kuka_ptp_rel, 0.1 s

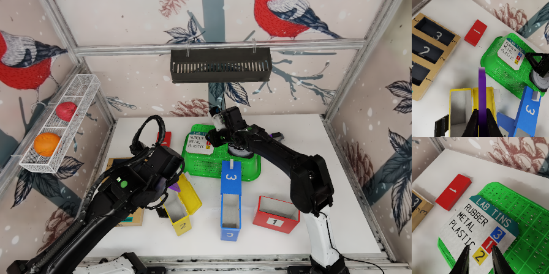R joints 33 124 108 -23 -12 8, 491 46 162, 51 57 -64, 57 -78 -25, 24. L joints -43 65 79 -71 -29 -66, 245 196 289, 67 6 -74, 42 -85 31, 7. Camera -109 48 894, 63 2 -78, 0 -100 -3

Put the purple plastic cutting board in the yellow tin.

R: GRIP(22.5)
L: PTP_REL {A1 -0.59, A2 -0.51, A3 -1.34, A4 -0.34, A5 1.77, A6 -0.07}
L: GRIP(0.0)
